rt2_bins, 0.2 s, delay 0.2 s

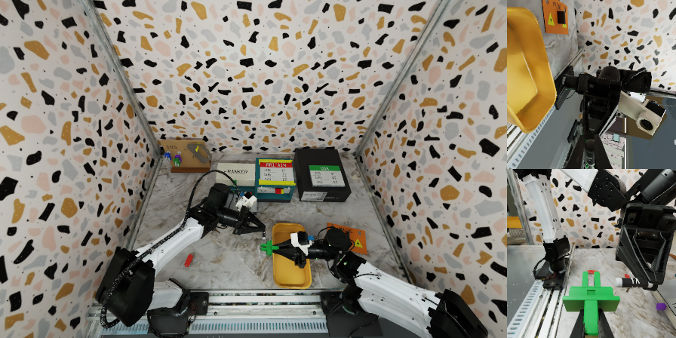R 127 -29 211, 4 100 -5, 100 -4 0, 11. L 197 17 223, -20 -95 -23, 0 -24 97, 9. Camera -100 59 905, 63 -2 -78, -1 -100 2

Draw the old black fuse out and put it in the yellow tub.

0 128 128 128 128 128 128 239 133 114 111 138 125 136 248
